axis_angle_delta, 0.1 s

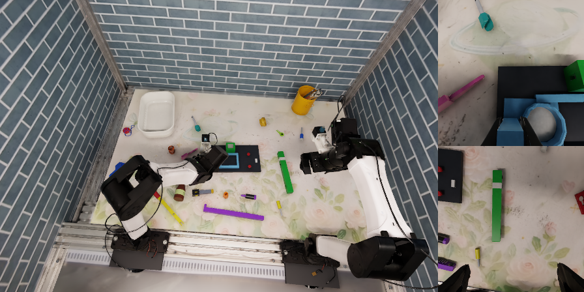R 268 -294 195, 28 6 -96, 21 -98 0, 92. L 338 98 50, 69 4 -72, 8 -100 2, 21. Camera -107 35 911, 51 2 -86, 7 -100 2

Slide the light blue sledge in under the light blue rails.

left position: 0.3 -0.8 0.5; rotation: 0.59 -0.60 0.54 1.7; gripper: 2.0
